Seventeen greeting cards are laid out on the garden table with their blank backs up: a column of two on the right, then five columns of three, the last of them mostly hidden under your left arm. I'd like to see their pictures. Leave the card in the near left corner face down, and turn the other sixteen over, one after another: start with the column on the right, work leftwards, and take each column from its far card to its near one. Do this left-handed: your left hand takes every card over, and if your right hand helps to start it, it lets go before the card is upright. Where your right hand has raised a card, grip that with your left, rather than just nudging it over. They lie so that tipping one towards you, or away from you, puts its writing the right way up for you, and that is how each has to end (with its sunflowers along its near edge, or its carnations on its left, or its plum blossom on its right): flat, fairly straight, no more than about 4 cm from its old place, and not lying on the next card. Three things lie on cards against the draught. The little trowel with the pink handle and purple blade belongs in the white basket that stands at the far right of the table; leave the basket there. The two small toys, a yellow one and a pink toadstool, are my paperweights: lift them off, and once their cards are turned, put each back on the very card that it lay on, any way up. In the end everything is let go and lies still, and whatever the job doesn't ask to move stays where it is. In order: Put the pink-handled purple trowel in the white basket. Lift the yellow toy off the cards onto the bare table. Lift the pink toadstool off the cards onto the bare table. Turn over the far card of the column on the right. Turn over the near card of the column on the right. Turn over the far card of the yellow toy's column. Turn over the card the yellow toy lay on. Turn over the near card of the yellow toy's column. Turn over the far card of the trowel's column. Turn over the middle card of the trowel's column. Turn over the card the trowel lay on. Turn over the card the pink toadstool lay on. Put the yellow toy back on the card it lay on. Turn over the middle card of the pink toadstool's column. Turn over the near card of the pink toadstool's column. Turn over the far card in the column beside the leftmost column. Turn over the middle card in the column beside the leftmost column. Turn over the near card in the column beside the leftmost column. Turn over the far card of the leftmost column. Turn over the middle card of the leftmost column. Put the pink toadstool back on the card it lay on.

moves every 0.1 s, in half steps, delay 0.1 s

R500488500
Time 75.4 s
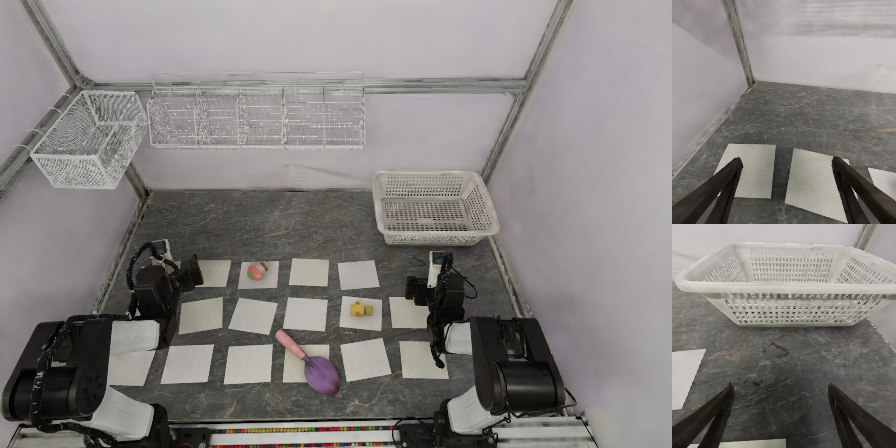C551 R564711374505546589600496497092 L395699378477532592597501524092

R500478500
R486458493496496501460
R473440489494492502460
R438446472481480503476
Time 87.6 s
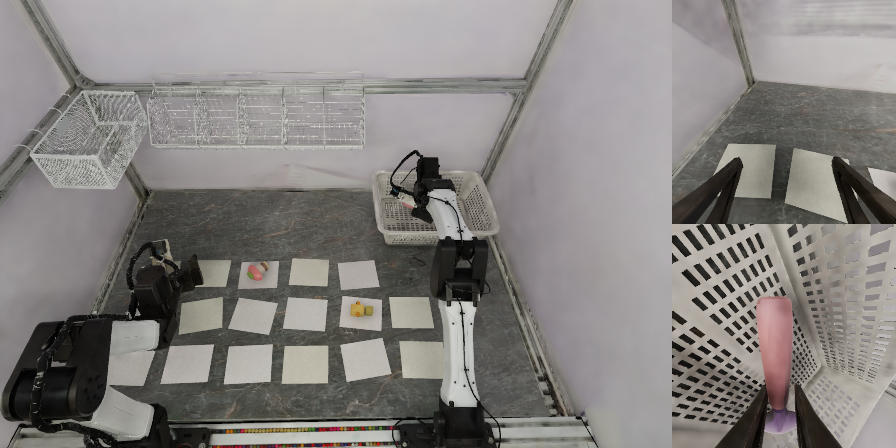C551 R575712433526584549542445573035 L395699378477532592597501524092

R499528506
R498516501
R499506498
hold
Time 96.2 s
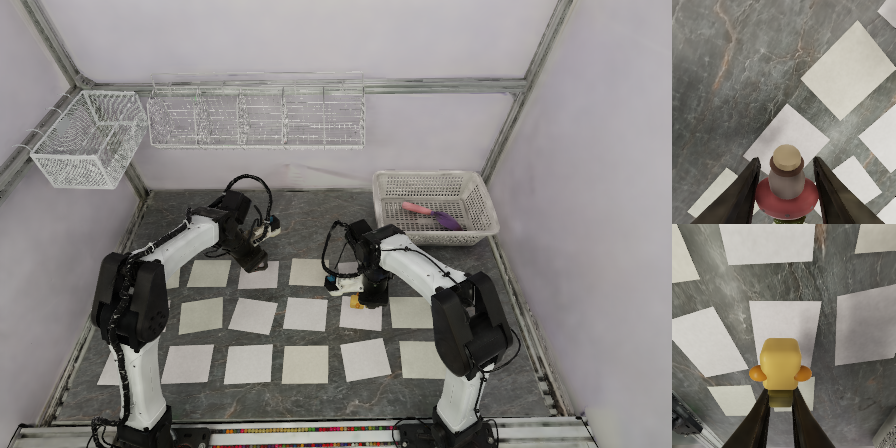C551 R524707352500600498510502600020 L447710384525595520568498426055

R502492499 L503462505509500496490
L504462507509500496490
L503466505508500497490
L503478505
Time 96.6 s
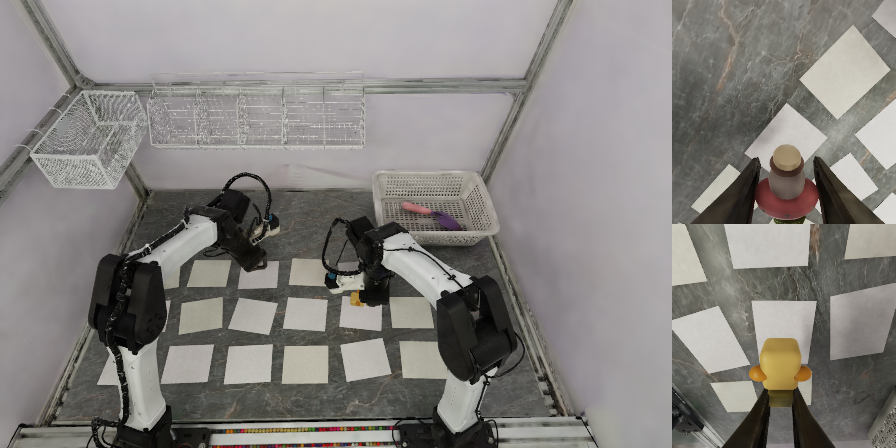C551 R524704351500600499510501600020 L447707385526594523568499426055

L504490502
L504498502
hold
hold
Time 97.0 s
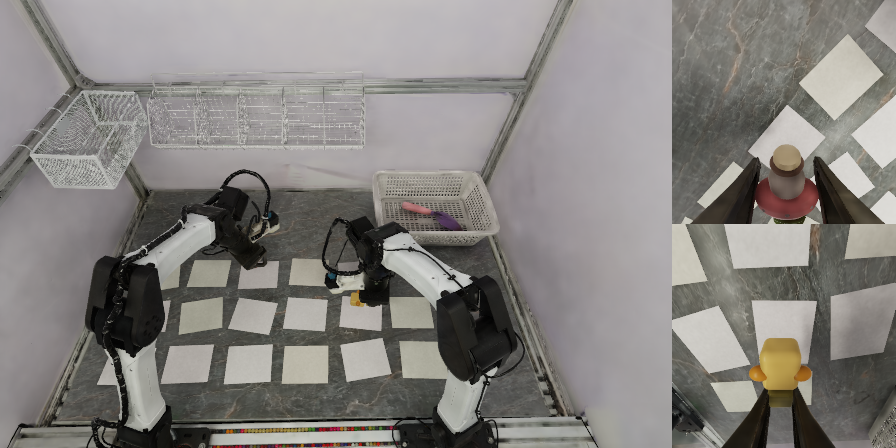C551 R524704351500600499510501600020 L447705385526594524568500426055

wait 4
R516502502502502499490 L493502514502494499490
R533502502502506499490 L487500528502488499490
R575502500502516499490 L471500563503470498490
R610500495502522499490 L456506592505456497490
R641496494502528499490 L434524617503440498490
R649496495502528499490 L418536628500428500490
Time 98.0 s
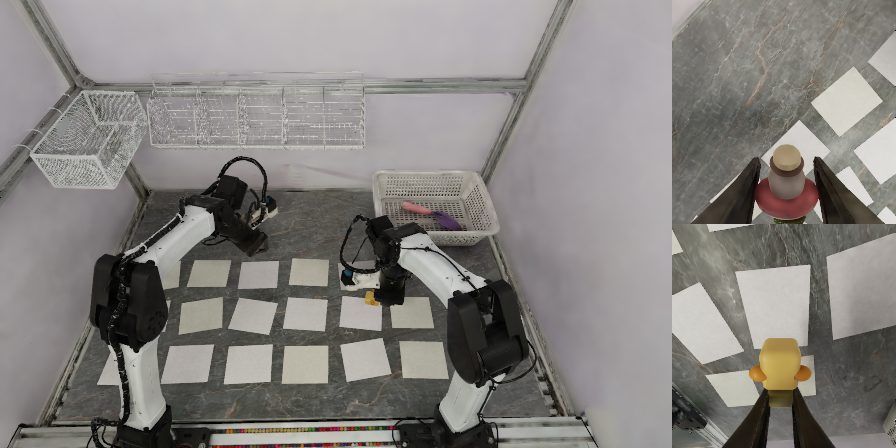C551 R540705352500600498523502597020 L446700397526591533578501438055

R652500493502526499490 L417540631500426500490
R651502492500526500490 L419540627500426500490
R650502490500524500490 L429566594491438501490
R649500491500524500490 L437592567483448504490
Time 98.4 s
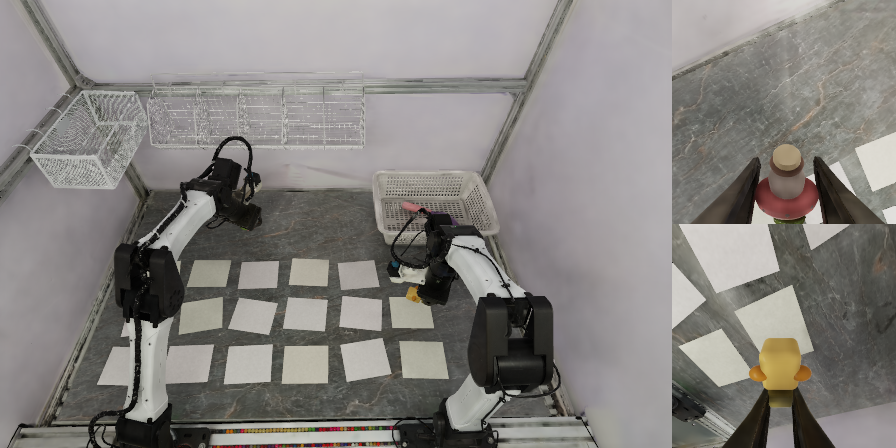C551 R563704352499600499540501591020 L438701417517588543593500463055

R641506491500522500490 L450618529476464507490
R638510496500520500490 L462628504472476509490
R608538499498514501490 L467604491477486509490
R583564502498510501490 L471574493484490508490
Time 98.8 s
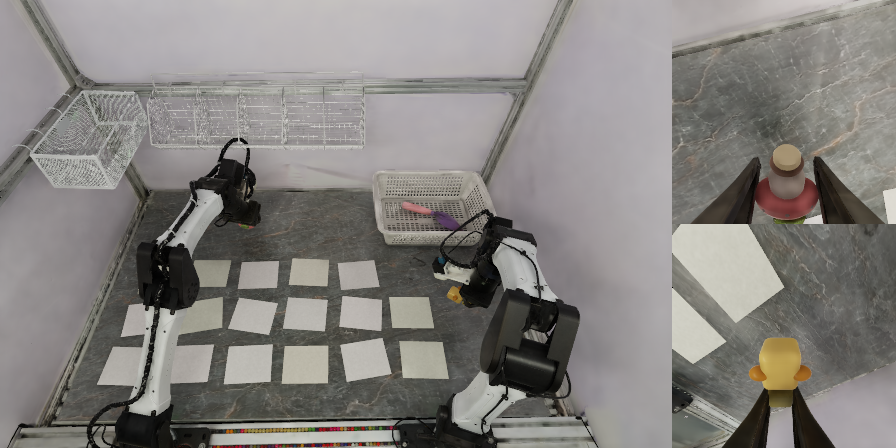C551 R588704350499600500556500583020 L434713423511592539597498478055

R544582501 L474550498493492507490
R518592502 L475542502496494508490
R503574501 L475544502496494508490
R501552504 L475548502496494508490
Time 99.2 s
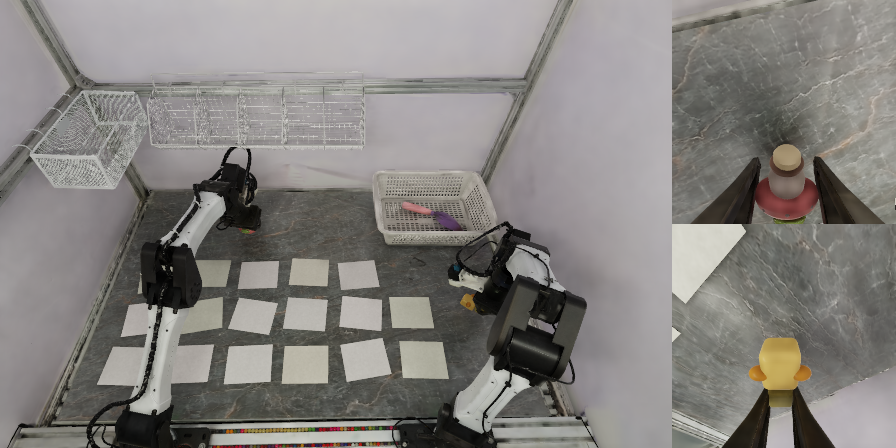C551 R596716349499600499559502581020 L434716422510593536598498479055

R499532506 L475548502495494506522
R498528501 L477548501495494506522
R496528493 L476548500495494506520
R494530492 L476548500495496506500
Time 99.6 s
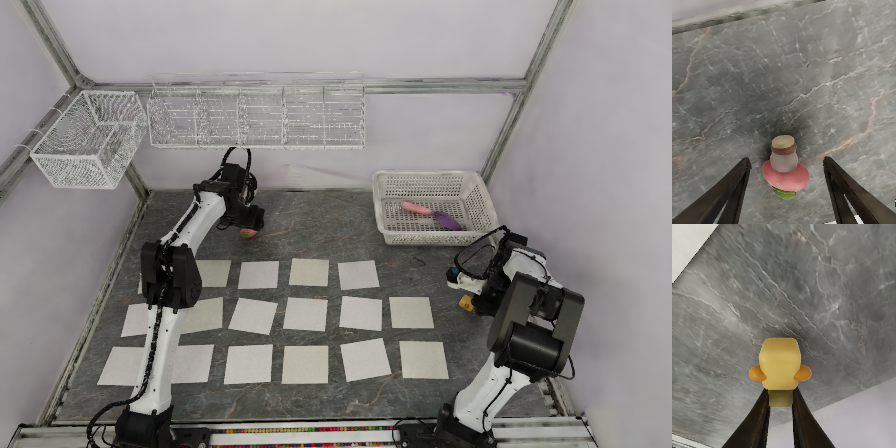C551 R597718351501600502559498581020 L434716423510593536598498480075

R493526490495498503522 L476538500495496506500
R493522490495498503522 L476528497495496506500
R492520488495498503516 L479494497499496506500
R492520488495500503500 L481464496503496505500
